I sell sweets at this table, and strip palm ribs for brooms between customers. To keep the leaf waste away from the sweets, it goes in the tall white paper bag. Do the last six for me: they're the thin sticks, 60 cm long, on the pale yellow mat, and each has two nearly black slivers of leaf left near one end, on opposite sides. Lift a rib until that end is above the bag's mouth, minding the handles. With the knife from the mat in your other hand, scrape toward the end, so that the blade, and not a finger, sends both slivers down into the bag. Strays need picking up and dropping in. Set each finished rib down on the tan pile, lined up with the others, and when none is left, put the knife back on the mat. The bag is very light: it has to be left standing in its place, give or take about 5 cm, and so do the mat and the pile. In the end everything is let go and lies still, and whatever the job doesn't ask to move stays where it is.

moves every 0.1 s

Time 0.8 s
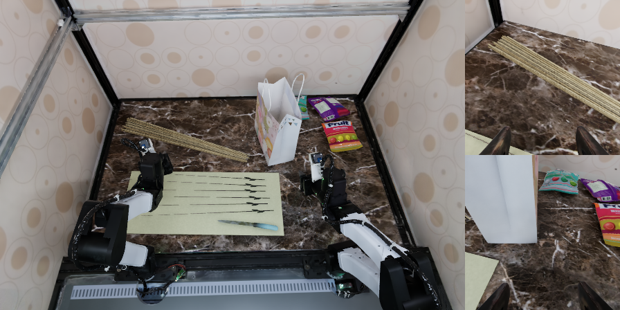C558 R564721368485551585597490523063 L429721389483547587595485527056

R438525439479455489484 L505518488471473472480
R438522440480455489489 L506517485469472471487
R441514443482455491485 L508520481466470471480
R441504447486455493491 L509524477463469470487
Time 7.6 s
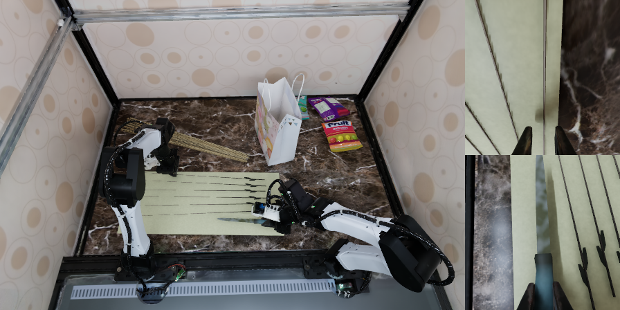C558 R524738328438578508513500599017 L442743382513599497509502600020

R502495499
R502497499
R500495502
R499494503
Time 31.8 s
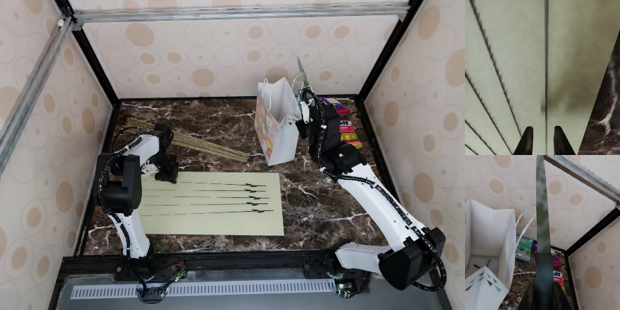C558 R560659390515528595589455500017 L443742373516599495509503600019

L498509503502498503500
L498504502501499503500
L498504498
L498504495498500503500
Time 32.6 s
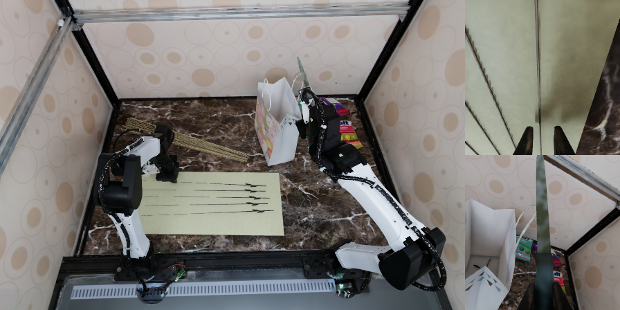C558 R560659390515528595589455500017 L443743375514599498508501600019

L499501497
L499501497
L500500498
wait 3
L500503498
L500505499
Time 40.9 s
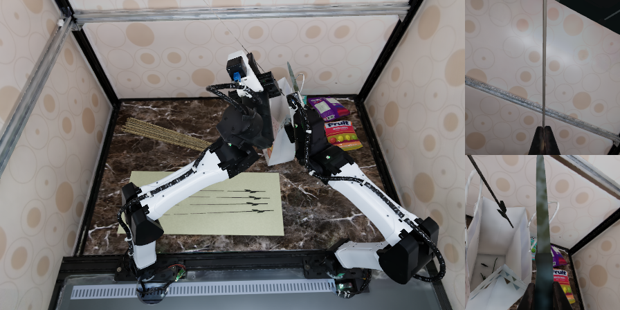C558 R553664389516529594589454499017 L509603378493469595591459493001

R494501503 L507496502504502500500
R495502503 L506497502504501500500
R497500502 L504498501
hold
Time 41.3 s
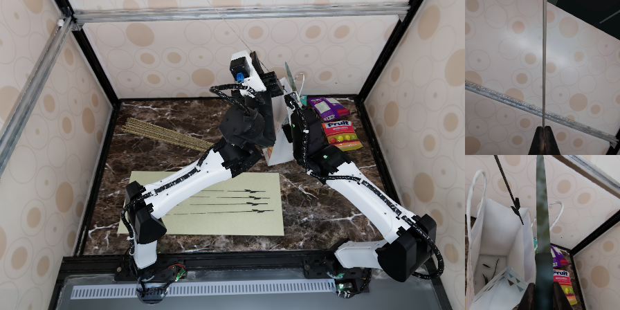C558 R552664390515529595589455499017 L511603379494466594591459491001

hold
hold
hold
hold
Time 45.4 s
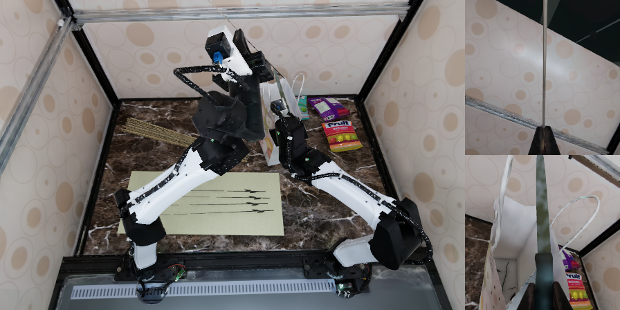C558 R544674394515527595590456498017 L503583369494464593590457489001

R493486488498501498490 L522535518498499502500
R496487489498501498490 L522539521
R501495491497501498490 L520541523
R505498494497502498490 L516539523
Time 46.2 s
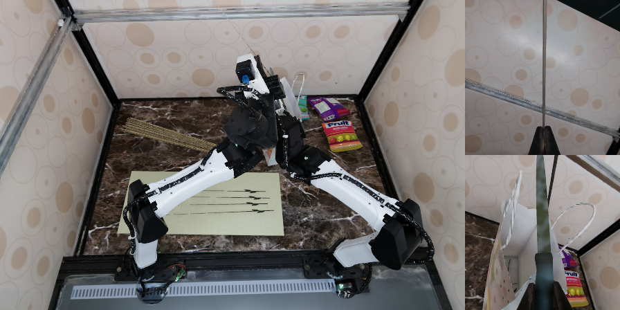C558 R541670391515529595589454500017 L514607381496467594592462491001

R512500501 L484492495502500496500
R512504503 L483487494502499496500
R515509506 L483485493501499496500
R516514507 L483484492501499497500
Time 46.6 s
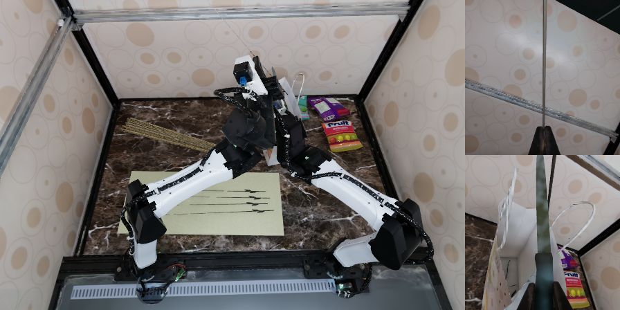C558 R543671392515528595589455499017 L513607381497466594591461489001

R514514506 L480481490501498498500
R511511505 L478477488501498498500
R508509504 L476473485
R508508503 L475470483
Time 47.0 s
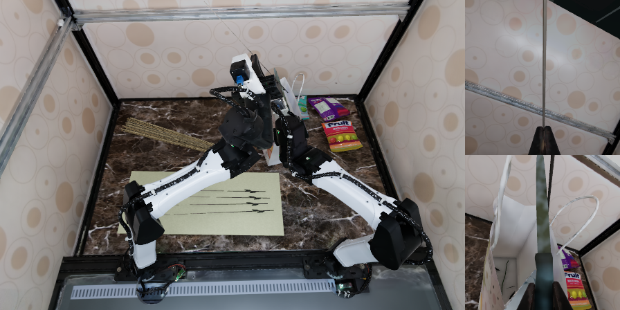C558 R544673394515528595590456499017 L512605380497466594591460488001

R508509502 L474468481500497499500
R509509501 L473468481500497499500
R508509500 L476473484499497499500
R509512499497501497490 L479475484499497499500
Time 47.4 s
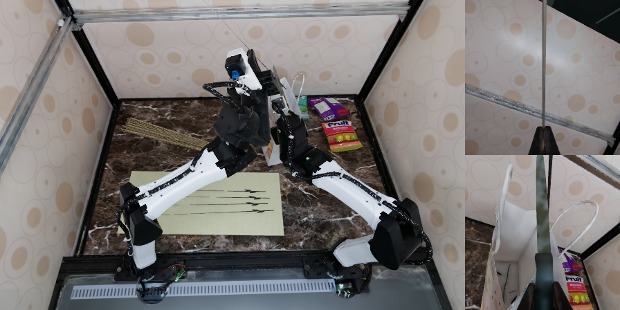C558 R543672395512526596591458500017 L510601379497466594591461488000

R506513498496502496490 L486475485500497499500
R504513496496502496490 L493474486500497498500
R497501489496502496490 L496479489500497498500
R489487484497501497490 L503493496498497500500
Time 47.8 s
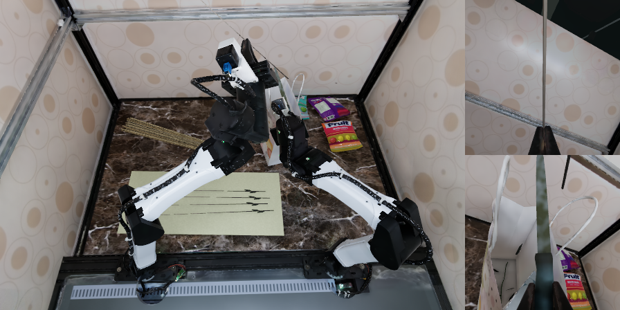C558 R544674394515527595589455499017 L507591375494463593589456488001

R489486486498501498490 L509508501496497504500
R494486491 L509510502496498504500
R502495495 L505506499497498503500
R503499497 L500501497
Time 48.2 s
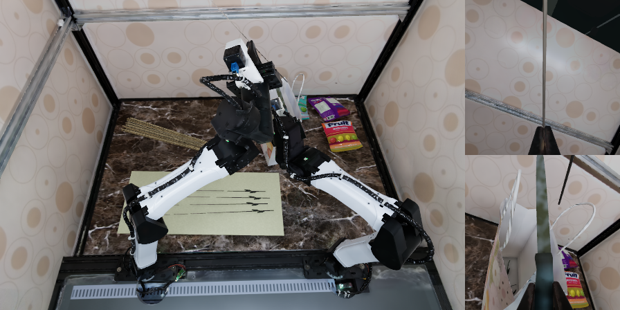C558 R541671391516528595589454499017 L509594376495465593591459490001

R502497497 L499500497
R501497498 L500500497
R500496498 L500500498
R500495498 L501502499
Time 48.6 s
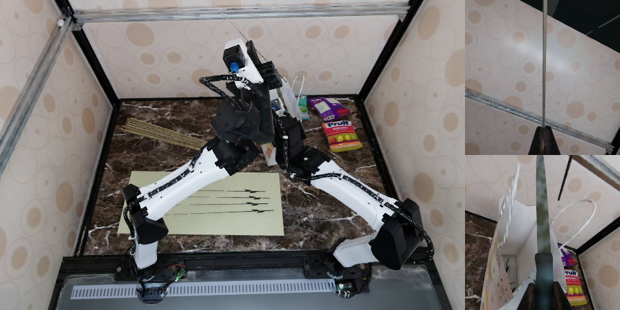C558 R542671391517529594588453499017 L508593375494465594591459491001

R499495499 L501503501
R499496499 L502502501
R499496499 L502502501
R500497499
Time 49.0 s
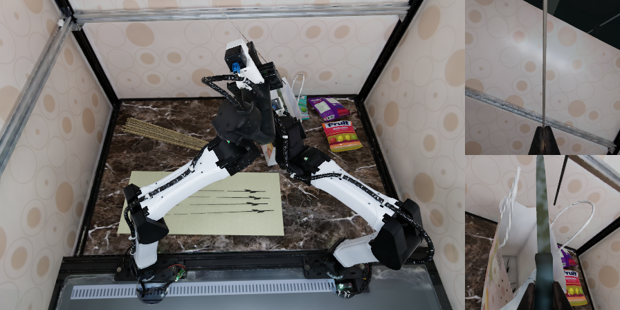C558 R542671391516528594589454499017 L509594375493466594591459492001

R501498499
hold
hold
hold
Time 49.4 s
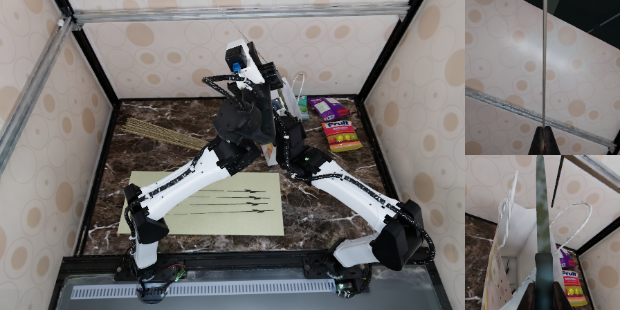C558 R542670391516528595589454498017 L509594375493466594591460492001

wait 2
L496494496499501499500
L493490493498501499500
L475485488496503486500
L458482484494505473500
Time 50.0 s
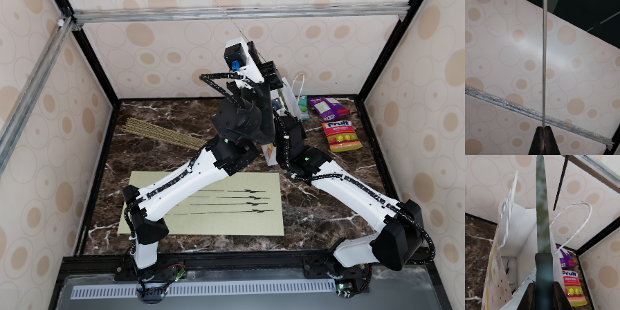C558 R542670391516528595589454498017 L508593374494469595590457492001

L443490485493505464500
L431494485493503458500
L427507488493500458500
L432523494492497460500
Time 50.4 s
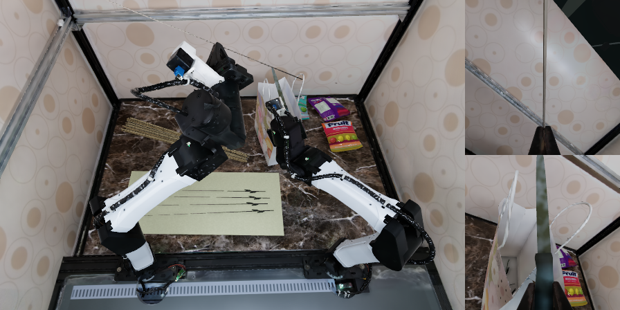C558 R542670391516528595589454498017 L492589368489477597571430491001

L435538499491494467500
L437546501490491473500
R503499500 L435551500490489480500
R507497500 L433552499491488484500
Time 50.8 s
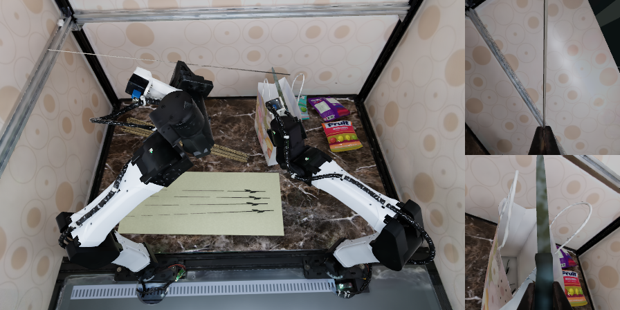C558 R542670391516528595589454498017 L469601368475491597548412504001

R516492499 L436557499490488488500
R523487498 L440560499489489491500
R529485498 L451569505486493491500
R529486498498497498490 L460577511483497491500
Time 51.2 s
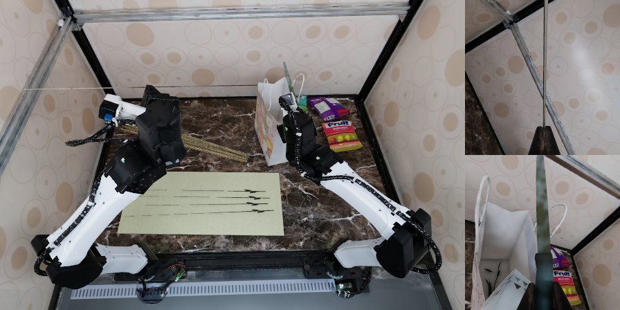C558 R550664390518526595590456494017 L449618369464504593539410520001

R527488498497496498490 L473585522478502488500
R524488499496495497490 L483590529475505485500
R517490499497495498490 L492590537471508484500
R510489500498494498490 L499591541469510483500
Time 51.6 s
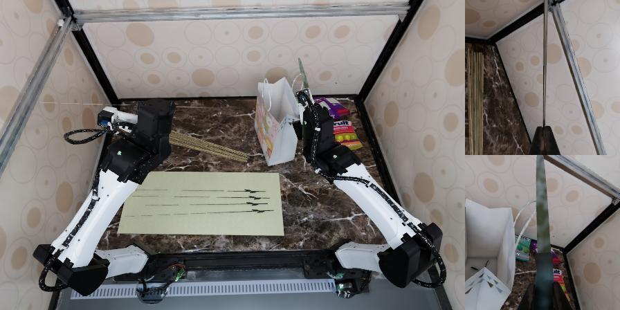C558 R559661390520527594589456494017 L441640377465527590531413539001

R502493500498494499490 L502588546467512484500
R498495500498495499490 L502586547467513484500
R496496500499496499490 L502580547468514484500
R497496501500497499490 L504571547471514484500
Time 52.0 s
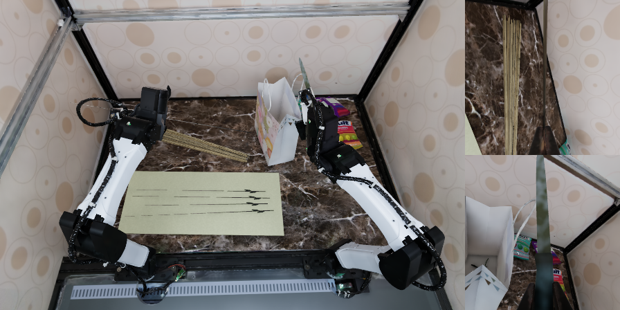C558 R561661390518529594589455497017 L437673395480567572524432570001

R497495501500497499490 L506563548474516485500
R497495501500497499490 L506562549475517486500
R498495501 L505564548478517486500
R499496501 L505565547479517486500
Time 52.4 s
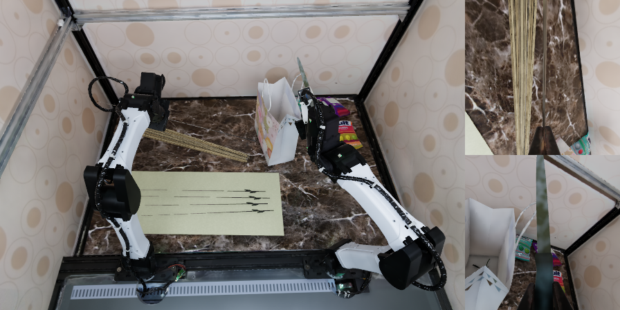C558 R560660390516528595589455499017 L438692410497584554525448582001

L504567541482517486500
L502567540485516486500
L500566531488513487500
L498563526491511488500
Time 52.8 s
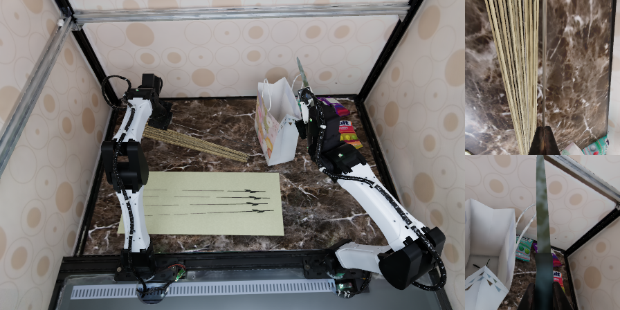C558 R560660390515528595589454500017 L437720426517592535531462587001

L497555517494508491500
L497548513497505493500
L497538508499503496500
L497533506
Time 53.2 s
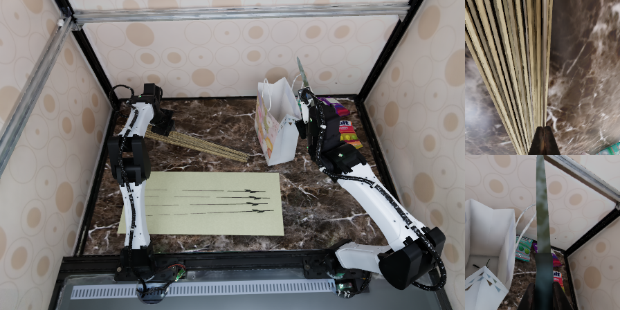C558 R560659390515528595589454500017 L438735429525593529534464587001

L496528501500500499500
L495527497498499499500
L495518499
L495513499
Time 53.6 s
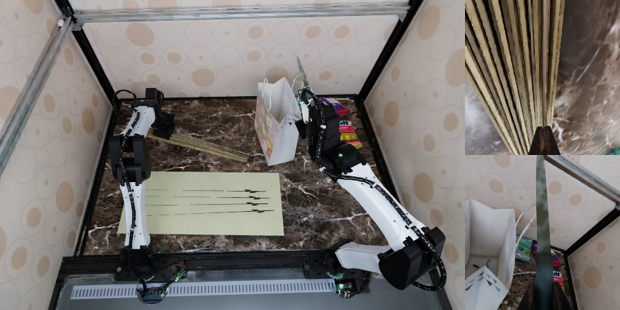C558 R560659390515528595589454500017 L438740429526592529534464587001

L494510498
L494510497
L494510497
L494510496
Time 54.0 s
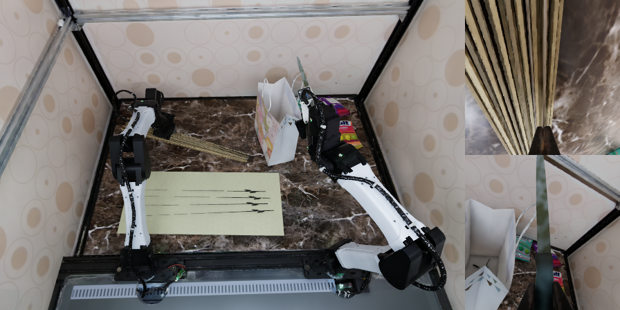C558 R560659390515528595589454500017 L438740430526592529534463587001

L495509497
L497507497
L499504499
hold
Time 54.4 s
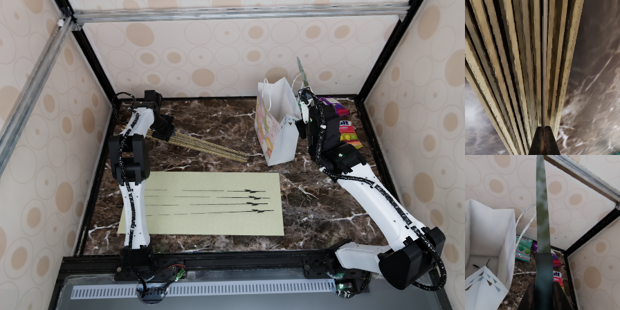C558 R560659390515528595589454500017 L436742429526593528533465588001

hold
hold
L500499500500500500514
L500499500500500500509
L500499500500500500506
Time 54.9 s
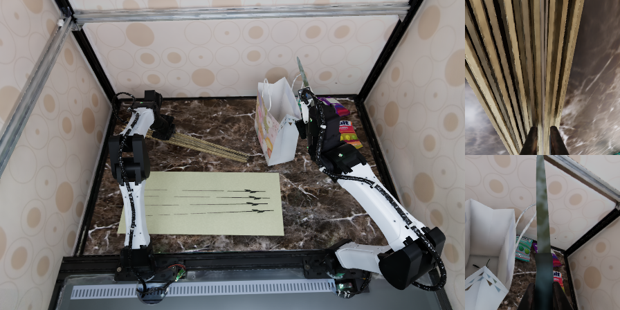C558 R560659390515528595589454500017 L437743429526593527533465588010

hold
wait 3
L500490499
L500481497
L502465481497498501500
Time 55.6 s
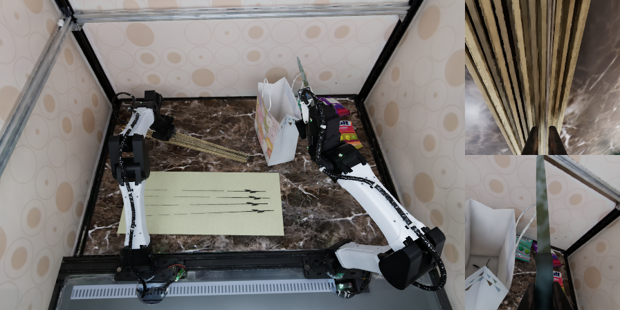C558 R560659390515528595589454500017 L437743427526593525533467588009

L503449466494495501500
L506445441491491503506
L506446422488488504506
L508462409486486505507
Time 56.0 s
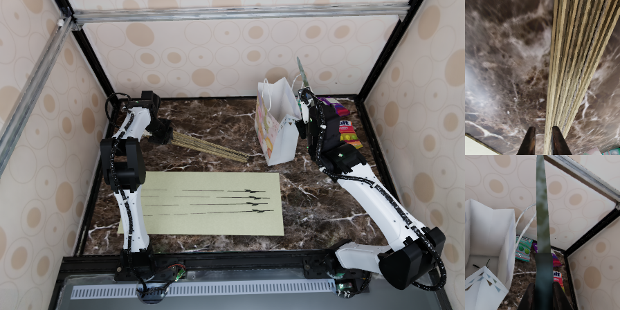C558 R560659390515528595589454500017 L437731410523596517527477594015

L510478408485485505500
L508496409485484506500
L507504412486483506500
L505511424489485505500
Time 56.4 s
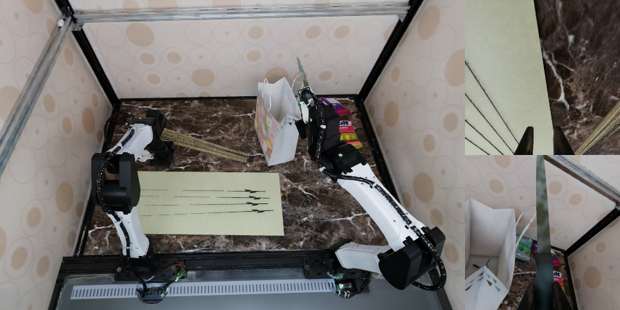C558 R560660390515528595589454500017 L441731383518598503517494598018

L504515437493486505500
L501521460497489504500
L501526476499492503500
L500521493502494502500
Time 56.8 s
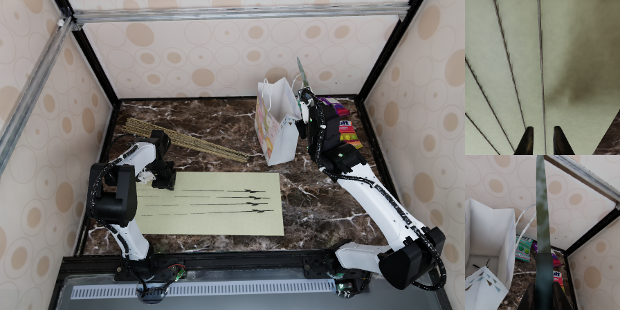C558 R560660390515528595589454500017 L442739365515599495507504600018

L500515500503496502500
L500507502503498502500
L500504500
L500503497
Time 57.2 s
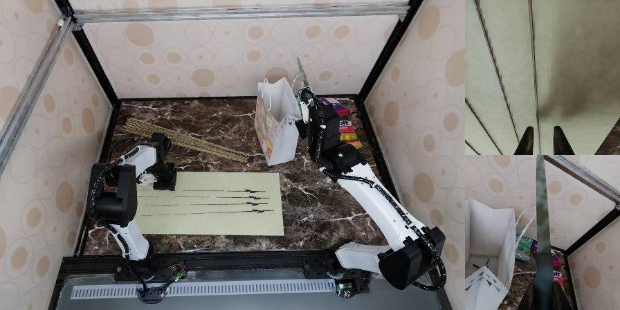C558 R560660390515528595589454500017 L442742366515599499505500600018

L500502495
L500502493498499502500
L499502493498499502500
L499501493
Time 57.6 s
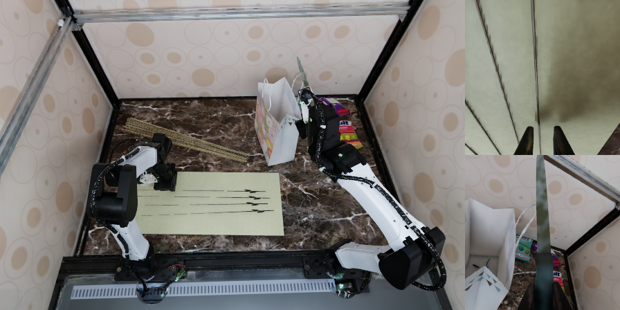C558 R560660390515528595589454499017 L442743366514599499504500600018

L499500496
L499499497
L500498498
L500498498
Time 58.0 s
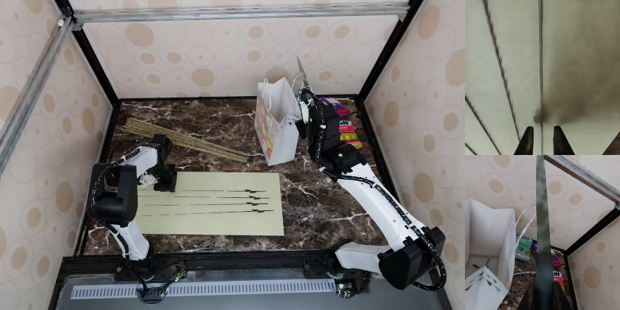C558 R560660390515528595589454499017 L442743365514599498504501600018

L500498499
L500498499
L500498500
hold
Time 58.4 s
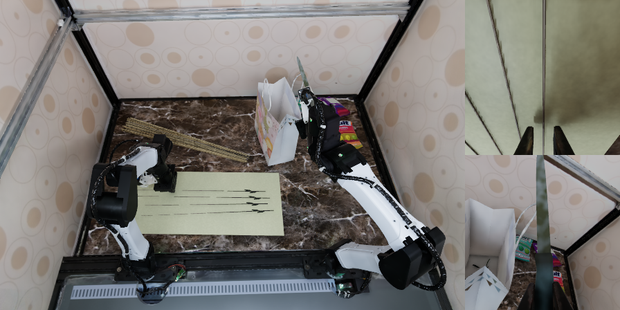C558 R560660390515528595589454499017 L442743365513599498504502600018

hold
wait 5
L500503500
L499505500
L499508500
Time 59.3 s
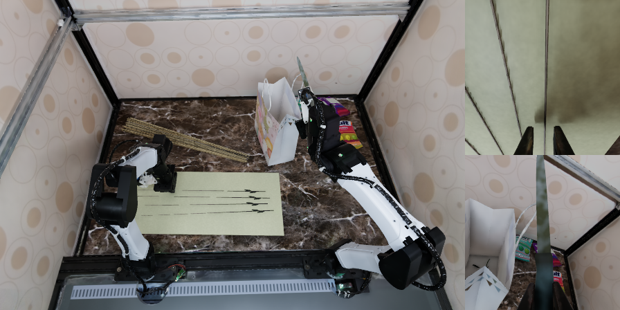C558 R560660390515528595589454499017 L442743364513599498504502600018

L499510502
L499512503
L500513504
L500515503
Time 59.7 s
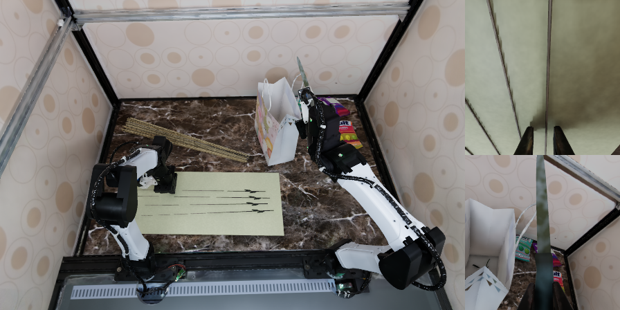C558 R560660390515528595589454499017 L442745364514599498504501600018

L500516503
L499518502
L499519502
L500500500500500500500
L500500500
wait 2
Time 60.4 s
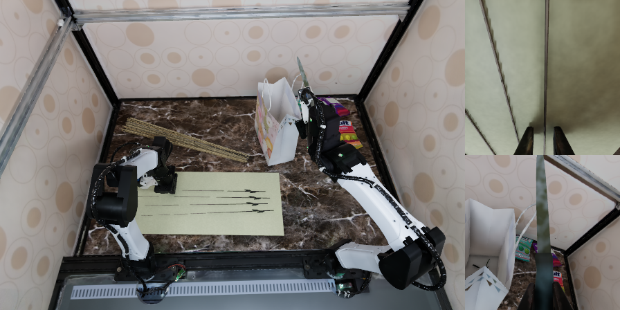C558 R560660390515528595589454499017 L442745365514599499504500600018

L500501501500500500491
L500502501500500500491
L500502501501500500486
L500502501500500500491
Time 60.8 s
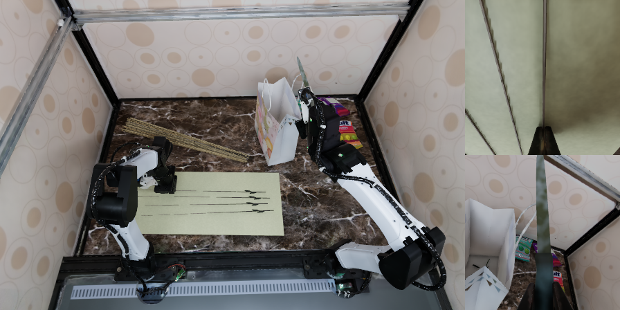C558 R560660390515528595589454499017 L442745365514599499504500600001

L500502501
L500502501
L500502501
L500497501
L500492501
L500479500
L500465499
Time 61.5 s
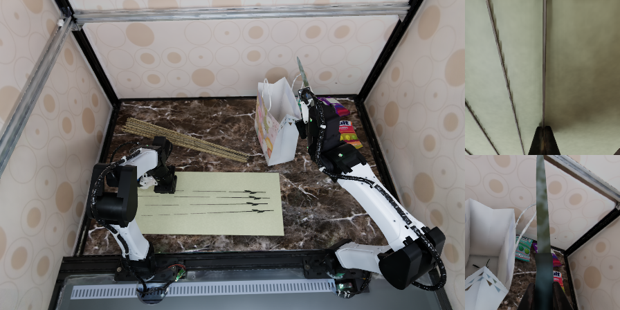C558 R560660390515528595589454499017 L442744364513599498504501600001

L500450498
L500441495
L500443489
L499448484
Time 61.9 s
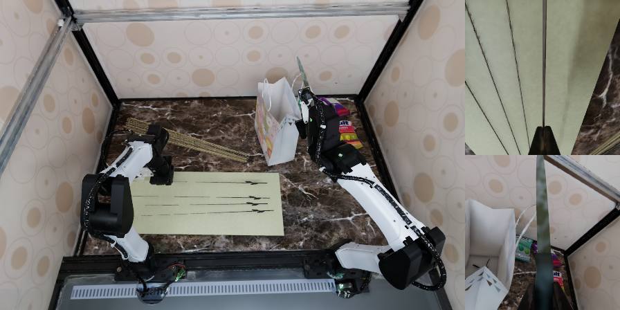C558 R560660390515528595589454499017 L442729366514599503504497600001

L499466483496500500500
L499481486496500500500
L500491490
L500494495
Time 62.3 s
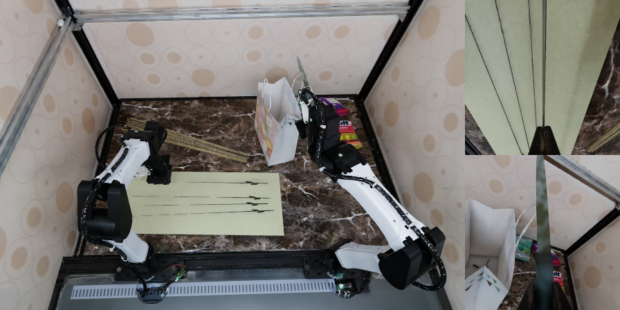C558 R560660390515528595589454499017 L441723362514599499504500600001

L501494498
L501494500
L501494501
L501495501
